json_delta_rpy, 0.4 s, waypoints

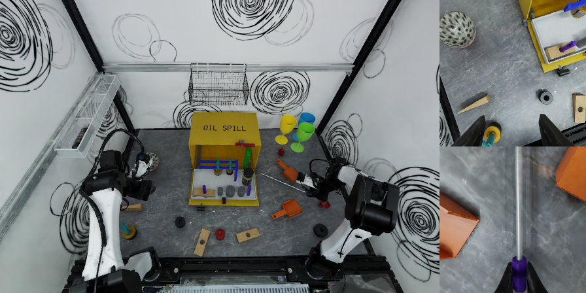R 306 -381 33, 16 22 -96, 87 -50 3, 15. L 239 328 231, 44 -17 -88, -34 -94 1, 59. Camera -119 63 901, 64 -2 -77, -1 -100 1

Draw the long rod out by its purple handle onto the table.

{"right": {"position": {"x": -4.3, "y": 0.3, "z": -14.8}, "rotation": {"roll": 0.5, "pitch": 1.0, "yaw": -1.0}, "grip": 0.14}, "left": {"position": {"x": 0.1, "y": 0.0, "z": 0.1}, "rotation": {"roll": 0.0, "pitch": 0.3, "yaw": 0.1}}}
